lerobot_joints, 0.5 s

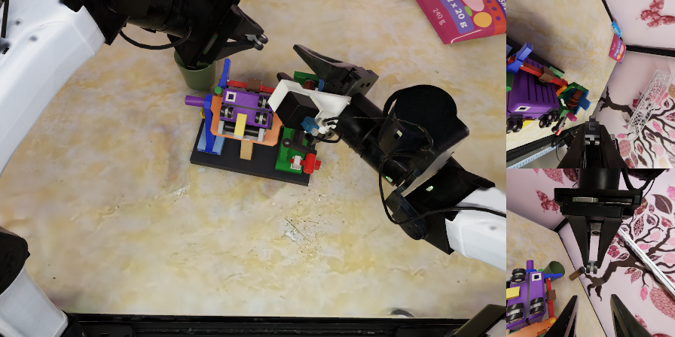R joints 35 77 39 38 -6 -50, 337 -36 272, 74 67 0, 43 -47 77, 40. L joints -27 105 111 -57 28 -68, 380 24 286, 30 -66 -68, 39 -57 73, 16. Camera -2 12 712, 41 1 -91, 1 -100 -1
{"right_j1.pos": 35.3, "right_j2.pos": 76.7, "right_j3.pos": 38.9, "right_j4.pos": 37.8, "right_j5.pos": -6.4, "right_j6.pos": -49.9, "right_grip.pos": 43, "left_j1.pos": -26.8, "left_j2.pos": 104.8, "left_j3.pos": 111.3, "left_j4.pos": -56.9, "left_j5.pos": 28.0, "left_j6.pos": -68.2, "left_grip.pos": 18}

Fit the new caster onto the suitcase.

{"right_j1.pos": 36.1, "right_j2.pos": 77.6, "right_j3.pos": 40.1, "right_j4.pos": 42.3, "right_j5.pos": -3.6, "right_j6.pos": -51.4, "right_grip.pos": 44, "left_j1.pos": -27.2, "left_j2.pos": 105.0, "left_j3.pos": 112.1, "left_j4.pos": -51.9, "left_j5.pos": 29.6, "left_j6.pos": -69.8, "left_grip.pos": 0}
